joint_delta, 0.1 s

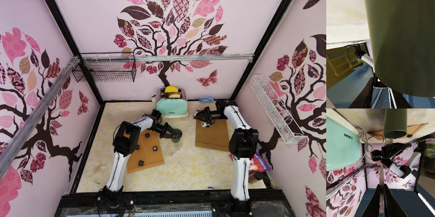R joints 2 138 126 -80 -79 88, 457 -123 211, -4 98 -20, -100 -4 1, 9. L joints -19 133 95 -42 82 -88, 365 0 120, -31 -94 -15, 92 -33 20, 30. Camera -85 39 907, 65 5 -76, 8 -100 0

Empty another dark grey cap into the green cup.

R500500500500500500491 L500500499508505492489
